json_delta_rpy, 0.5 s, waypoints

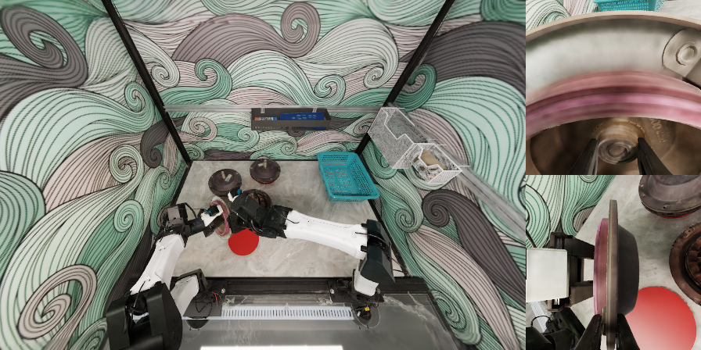R 217 184 209, 34 66 -67, 55 -72 -43, 11. L 257 236 144, 54 -72 -44, -84 -50 -22, 37. Camera -55 60 795, 65 0 -76, 0 -100 0

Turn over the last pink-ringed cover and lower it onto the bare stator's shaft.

{"right": {"position": {"x": 0.8, "y": -1.5, "z": -1.8}, "rotation": {"roll": 0.1, "pitch": 0.3, "yaw": -0.2}, "grip": 0.00}, "left": {"position": {"x": -0.2, "y": 0.7, "z": 0.3}, "rotation": {"roll": -0.1, "pitch": 0.1, "yaw": -0.1}, "grip": 0.60}}
